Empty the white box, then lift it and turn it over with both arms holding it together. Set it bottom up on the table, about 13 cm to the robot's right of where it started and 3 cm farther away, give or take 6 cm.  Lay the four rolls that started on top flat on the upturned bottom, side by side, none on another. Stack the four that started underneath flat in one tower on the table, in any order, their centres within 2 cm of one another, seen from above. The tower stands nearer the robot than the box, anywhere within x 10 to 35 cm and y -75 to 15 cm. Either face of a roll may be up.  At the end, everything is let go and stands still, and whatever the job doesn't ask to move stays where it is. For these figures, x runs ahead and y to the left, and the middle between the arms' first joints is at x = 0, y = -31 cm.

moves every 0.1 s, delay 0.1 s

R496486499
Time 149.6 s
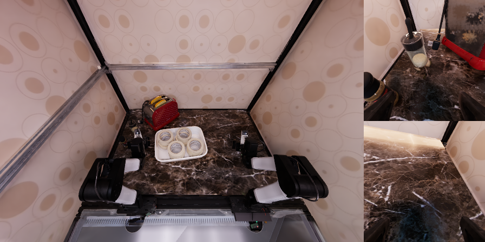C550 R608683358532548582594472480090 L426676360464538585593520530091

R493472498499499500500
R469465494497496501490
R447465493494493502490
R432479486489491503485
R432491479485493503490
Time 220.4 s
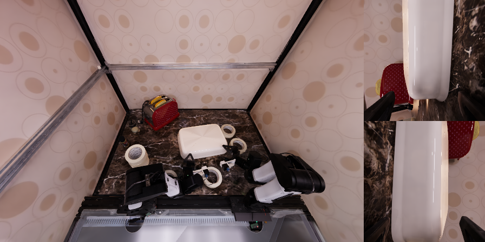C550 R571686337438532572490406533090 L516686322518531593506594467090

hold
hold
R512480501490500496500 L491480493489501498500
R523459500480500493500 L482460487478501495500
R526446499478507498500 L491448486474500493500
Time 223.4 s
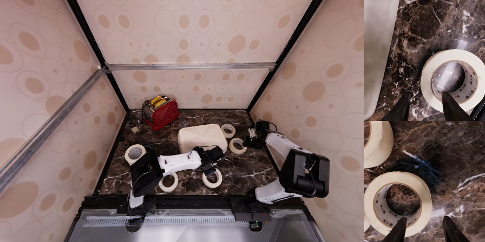C550 R613682348507595530597500477045 L541682308529595513542500409046

hold
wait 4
R500509501 L502505499
R501519502 L503511498
R502532506 L506521497
R502546507 L508531497
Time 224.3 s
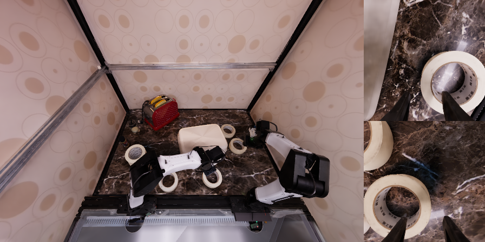C550 R613682350508595532597499477045 L542682309530594514541500409046

R501547508 L509540499
R501540509 L510544500
R501524508502499499464 L509539500
R501515504502499499464 L509532500
R500511500501499500481 L507521499500499501464
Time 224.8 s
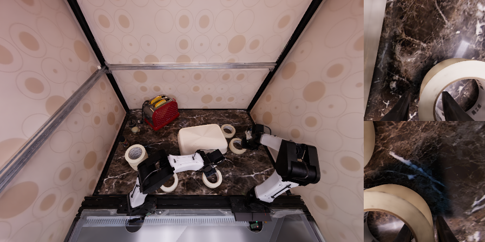C550 R614695352507595530597500477028 L544693310529595513541500409046

R500510498500499500486 L504515498500500501464
R499484499500499500486 L502511497500499501482
R498457499500499500486 L501510497500499501486
R497431501500498500490 L501484497500499501486
R496411506502497500490 L500457497500499501486
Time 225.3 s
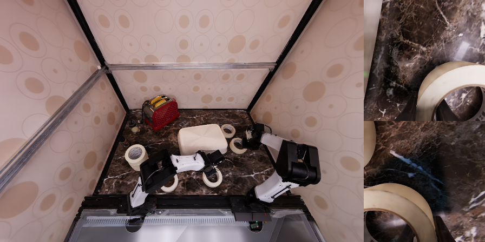C550 R614690353508595529597499477023 L546695310529595514541500409024

R482417517501491500490 L482443507499494501490
R466435521497485501490 L465434517500489499490
R449465530493477502490 L444440525501483499490
R443489537491473502490 L430452532500479499490
R443514541491472502490 L422468531499477502490
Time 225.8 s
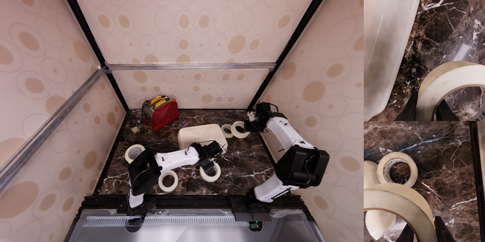C550 R609659365507592539599497489023 L539679314529594516547500412024

R443524543492471502490 L422476528498478503490
R460518527495480503490 L426475528498479502490
R477507513498488503490 L427471528499479501490
R491498500499494503490 L451478516500486500490
R496494500501497503490 L474487503500493500490
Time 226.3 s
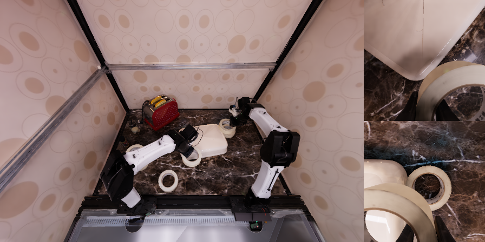C550 R591667380497595530598497520023 L507667332521595525574501433025

R496493500501498503490 L493496493
R496494500501499503490 L499499491
R497494500 L499498493
R498495500 L500497494
R499496500 L500497495
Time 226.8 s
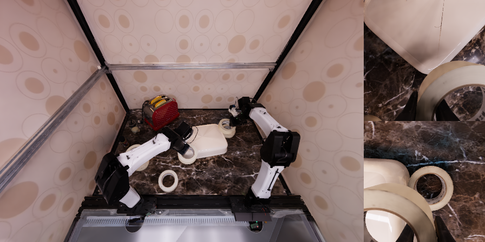C550 R590666380495595530598499521023 L503666333519595525577502436025

R499496500 L500496497
R500497500 L500496498
R500497500
R500498500
R500498500
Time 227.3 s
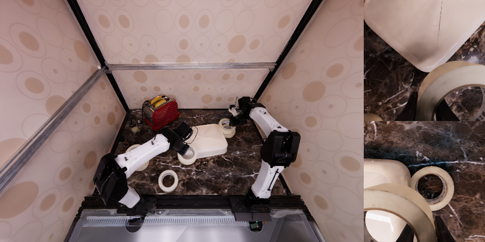C550 R590666380494595530598499522023 L503665332520595526577502436025

R500498500
R500498500
R500498500
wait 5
R486501504 L508501513
R471502508 L516502525
R451503515 L528503544
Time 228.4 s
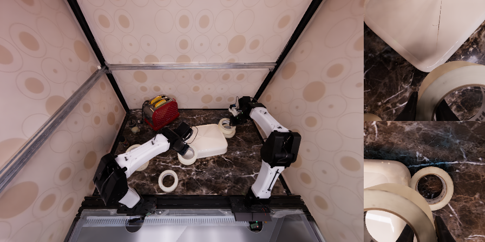C550 R589664380494595531598499521023 L504665332520595525577501436025

R434507520 L537503558
R434522520496501499490 L533510558
R443537516494503498490 L527517552
R471548507493505498490 L514525530
R492551503494506497490 L507529516
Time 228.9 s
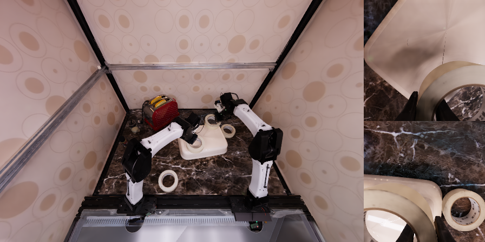C550 R563664387490593534596501527023 L517668351520595525577500437025

R504544503496505497490 L502525508
R507540505498505497490 L501523507
R505532506498503498490 L501517508
R505527505498503498490 L502513509
R504523504498502498490 L502509509
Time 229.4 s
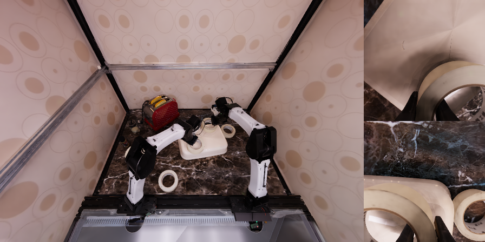C550 R561672387491594533597501524023 L517675352520595524577500436025

R504523502497502497490 L501509508
R505524501496502497490 L500510507
R505524500496502497490 L500510506
R504522500496502498522 L499509506499501501522
R503515499498502498522 L500505504500501501522
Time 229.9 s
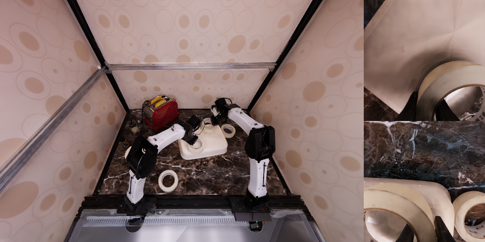C550 R561675388492594532597500523025 L518676353520595525577501436027

R502506500499501499517 L500500502500501500516
R502502499 L501498501
R503477499 L499473499
R503454498 L498449498
R525451496500505500500 L482450479501500499500
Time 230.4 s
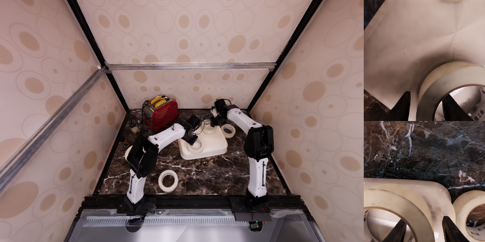C550 R562675389493595531598499522044 L518674354521595525576500435045

R547462489499510500500 L462466456501500500500
R567492479495514499500 L444489434499500501500
R573504479496516499500 L444493434502500499500
R565515482499514500500 L451499442505500497500
R556519490503512500500 L455506447506500496500
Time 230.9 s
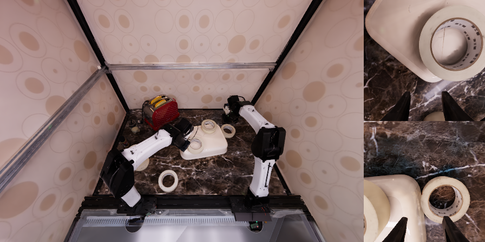C550 R584671386499596528600499505044 L502665335521594525576500435045

R551523496506511500500 L457514449506500496500
R548525501507510500500 L457520450506500496500
R530509506508505500500 L458524451506500496500
R513494510508502499500 L458526452506500496500
R501486511508499499500 L459530453505500496500
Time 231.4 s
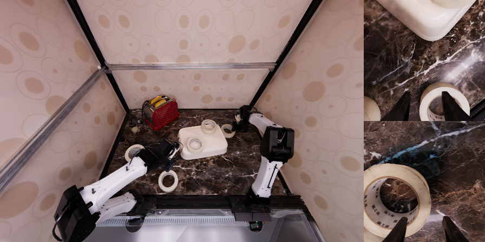C550 R604685381504597526599499488044 L483673312526592530575500434045

R494487507505497500500 L458533452505500497500
R493488503504497500500 L472524468503500498500
R493488501503497500500 L484514482
R494489501502497500500 L494507494498500502500
R496490501502498500500 L496507495498500502500
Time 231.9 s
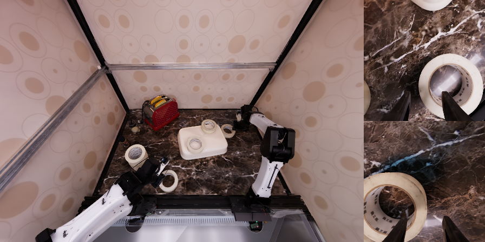C550 R605684383505595530599499488044 L472681300531588537575501434045

R498493500 L496505495
R499496500 L496505496
L497505496
L497504497
L498502498
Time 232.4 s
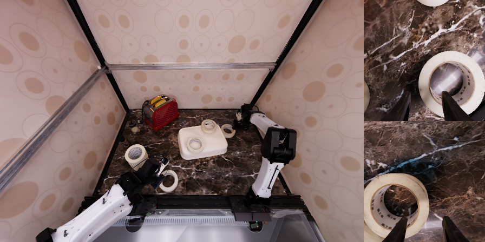C550 R604682384505595532599499489044 L471682299530588536575501434045

hold
hold
hold
hold
hold
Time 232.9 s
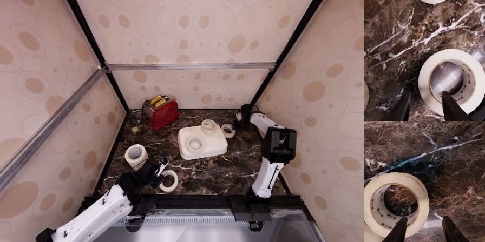C550 R604682383505595531599499489044 L471682299530589535575501434045

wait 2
R498506500 L503509502
R496511498 L506517505
R496522500 L510527510
R497532502 L515530516
R500538508 L518525520503500497500
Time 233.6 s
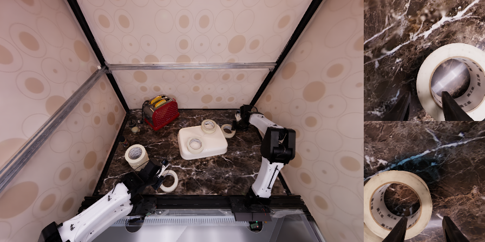C550 R603684383504595531599499490044 L471690298527591532575500434045

R501544512 L518518521505499496500
R501547511 L512509516505499497464
R501544507 L508502511505500497464
R501531504499501501464 L503500506503500499482
R501522502499501501464 L502500505503500499483
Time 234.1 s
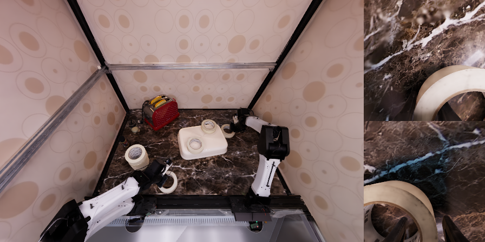C550 R603694387505595532600499490036 L475697302529590532575499434028

R500518499499501501482 L502474505503500499483
R501518497498501500488 L503449506503500499483
R501492497498501500488 L507437527503498499490
R501467497498501500488 L511436547502496499490
R500442497498500500490 L510455560499494501490
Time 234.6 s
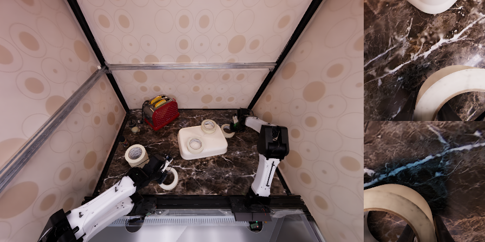C550 R603694387504595532599499490022 L477683307530588537576501435028

R500420499 L510469563497495502490
R496410488502494500490 L514470566499497500490
R492410474501490500490 L518463571502497497490
R485425453499481500490 L520461574503496496490
R479440441497474501490 L519463573502496497490
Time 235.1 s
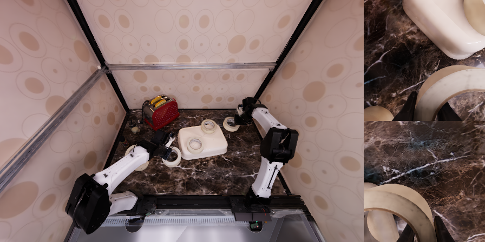C550 R603668385504594533600498494022 L480672335522591536582502443028

R477484440497472501490 L517465571501495497490
R477523445496473502490 L515467570500495498490
R483534466497481502490 L513484564499495498490
R489520491500488502490 L512502558499495498490
R494498510506494501490 L507509533498497499490
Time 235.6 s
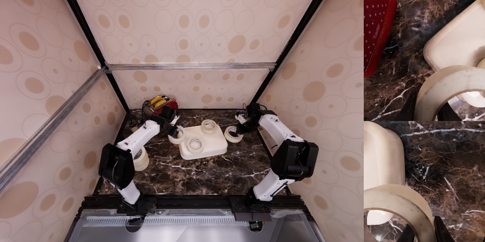C550 R597666363495597525598499521022 L487662365521589541586503449028

R496492512507496502490 L503506515497498499490
R496493508505497502490 L502494506
R496493506504498502490 L502487507502498497490
R497494504503499502490 L503488507502498497490
R498495503 L502490506502498497490
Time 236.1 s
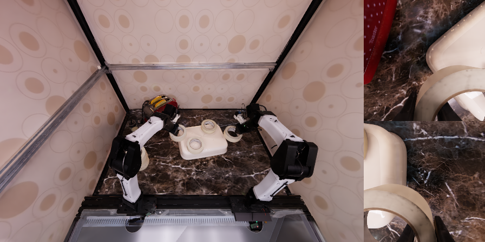C550 R596666365493596529597499525022 L488666370519591537587502450028

R499495502 L502491506502499497490
R500496501 L501494504
R501496501 L501497502
R501496501 L502499501
R501496501 L502499500
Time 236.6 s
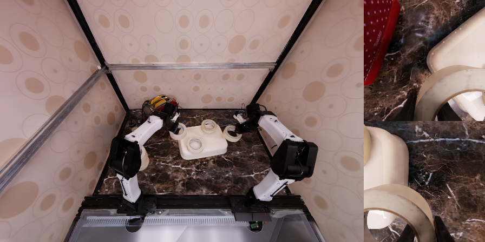C550 R595666365492595529597500526022 L488664371521590539587501451028

R501497500
R501498500
hold
hold
hold
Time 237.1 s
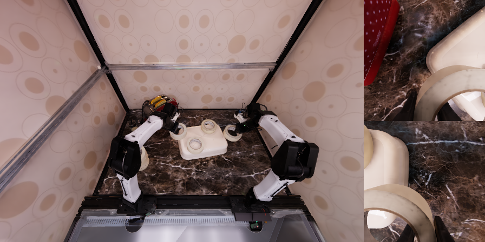C550 R595665366492595530597500526022 L488664371521590539587501451028

hold
R487502495 L514500509
R473502490 L527501517
R452504482 L545504530
R438508475 L557511533
R441517474498503499490 L553523528497499503490
R450524478498505498490 L541532521496497504490
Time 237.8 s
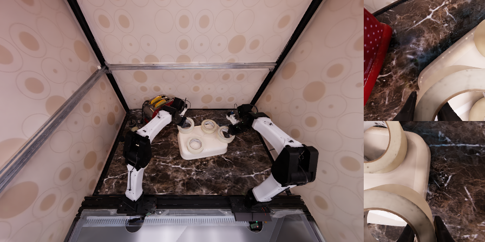C550 R578663361489594531595501531022 L505662383525587542586499449028

R475532487499507498490 L517540507495496505490
R494537495500508497490 L502542501495496505490
R505532501501507497490 L494536498497497505490
R507526504501506497490 L495531500499498504490
R506518505501504498490 L496523501500498503490
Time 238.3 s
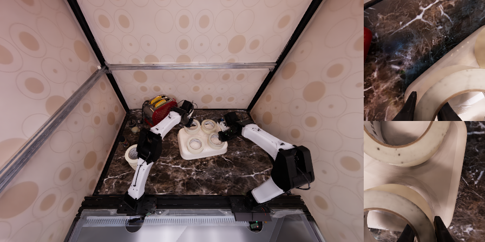C550 R567672355489595530595501530022 L513673386524589539587499450028

R505516502500503498490 L496517501500498503490
R506516499498503497490 L496514501500499503490
R506517497497503497490 L496513500499499503490
R506516497497503497490 L495514499499499503490
R506516496497503497490 L495514498499499503490
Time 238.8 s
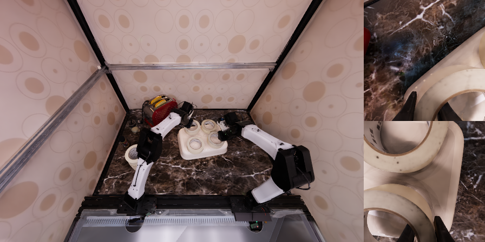C550 R567673357489594533596501529022 L513675387524589540587499451028

R506515497497502497524 L495513498499499503519
R504511498497501498524 L497508499499499502519
R503507499498501499517 L499503501500499501515
R503504498 L498503500
R503479497 L498480499
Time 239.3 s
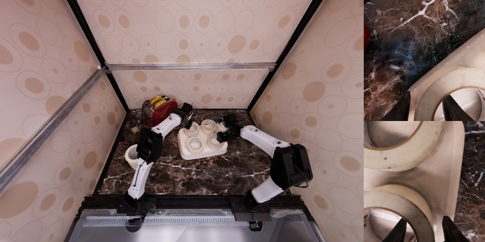C550 R568676357491594532596500527044 L513677387522589540587500451045

R503456496 L498457498
R521451487501507499500 L485445490498498501500
R539457476503513500500 L469446479497496501500
R557475460501519499500 L449471463494494503500
R562488455500522499500 L435482457494492503500
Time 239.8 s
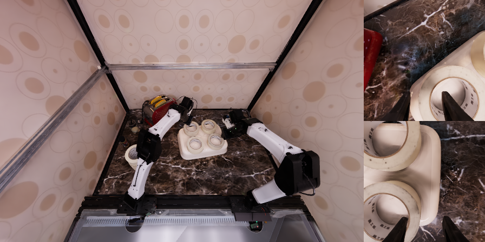C550 R572665356493594534598499521044 L512666387522588541588500452045

R561495456500522499500 L430487458496490502500
R559497458501521500500 L434486465500490500500
R558494460502521500500 L439487468502491499500
R557493461503520500500 L441488468502491499500
R535494473502512500500 L462487480503495499500
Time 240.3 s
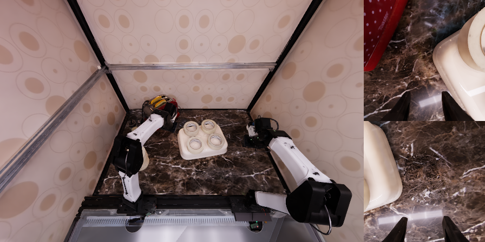C550 R600663341506593537599499487044 L485666370512594533593501464045

R513497485500503500500 L483486491504499499500
R495498495499496501500 L498487499504502499500
R492499496499496501500 L502490498502503499500
R492499496499496501500 L501491496
R493499496499496501500 L501491496
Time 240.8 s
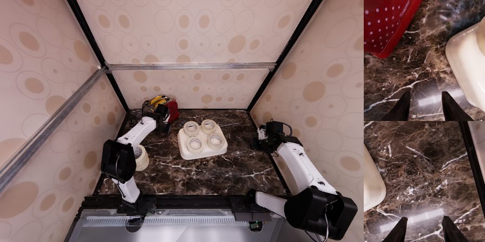C550 R611662335513592537596498473044 L474665367510593535596501471045

R494499497499497501500 L501491496
R496498497 L500492496
R497498499 L500494496
R498497500 L501498497
R499498501 L501501497
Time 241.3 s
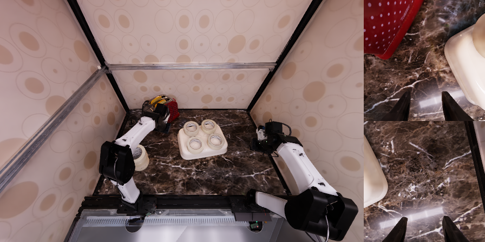C550 R609662334511593536597498476044 L474663366511592537595502469045

L501502499
hold
hold
hold
hold
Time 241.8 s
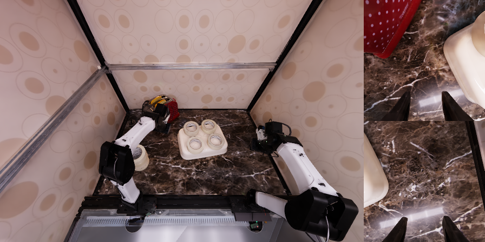C550 R609662334511593536597498476044 L474663366511593536595501469045

hold
hold
hold
hold
hold
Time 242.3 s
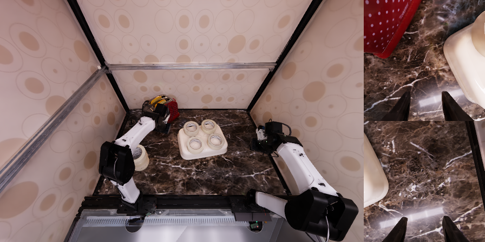C550 R609662334511593536597498476044 L474663366511593536595501469045

hold
hold
hold
hold
hold
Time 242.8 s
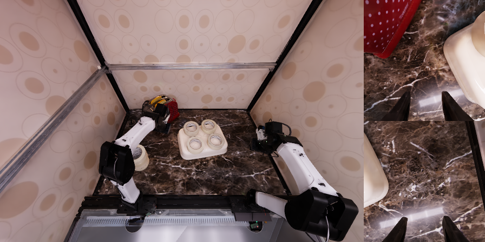C550 R609662334511593536597498476044 L474663366511593536595501469045

done
